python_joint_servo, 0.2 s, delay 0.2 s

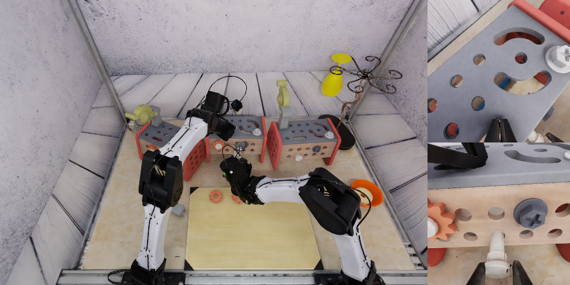R joints 51 123 73 18 45 30, 430 29 94, 93 0 -36, -3 -100 -9, 26. L joints -21 126 115 -41 17 19, 514 46 167, 45 -50 -74, -74 -68 1, 0. Camera -125 94 848, 65 2 -76, 1 -100 -2
right.servo_j([0.896, 2.141, 1.270, 0.309, 0.784, 0.517])
right.gripper.move(0.026)
left.servo_j([-0.370, 2.201, 2.004, -0.708, 0.301, 0.329])
left.gripper.move(0.000)

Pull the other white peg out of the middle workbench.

right.servo_j([0.932, 2.092, 1.237, 0.241, 0.827, 0.476])
right.gripper.move(0.010)
left.servo_j([-0.370, 2.196, 2.022, -0.734, 0.289, 0.329])
